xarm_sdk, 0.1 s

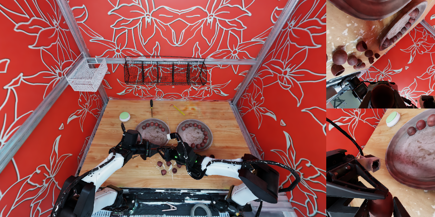R 239 76 131, 46 81 -36, 49 -57 -66, 29. L 242 92 129, 24 -86 -46, 75 -14 65, 29. Camera -92 60 861, 66 0 -75, 1 -100 1
right.set_servo_cartesian([238.6, 76.1, 131.2, -118.4, -41.2, -10.0])
right.set_gripper_position(251)
left.set_servo_cartesian([241.7, 92.1, 129.5, 125.3, 37.1, 38.6])
left.set_gripper_position(255)

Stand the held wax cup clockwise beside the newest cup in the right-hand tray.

right.set_servo_cartesian([238.5, 75.2, 130.1, -118.4, -41.2, -9.9])
right.set_gripper_position(204)
left.set_servo_cartesian([241.6, 92.0, 129.5, 125.2, 37.1, 38.5])
left.set_gripper_position(452)
